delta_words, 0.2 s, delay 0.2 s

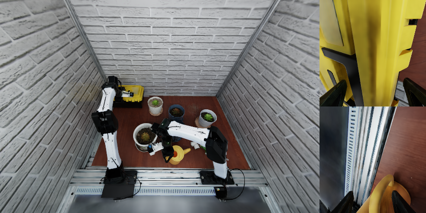R 43 694 153, -4 84 -54, -22 52 83, 60. L -323 637 629, 1 86 52, -2 52 -86, 80. Camera 802, 1 78 63, 100 -1 0

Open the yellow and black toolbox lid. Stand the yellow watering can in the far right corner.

R up 1 tipaway 0 close 5 L right 0 close 3
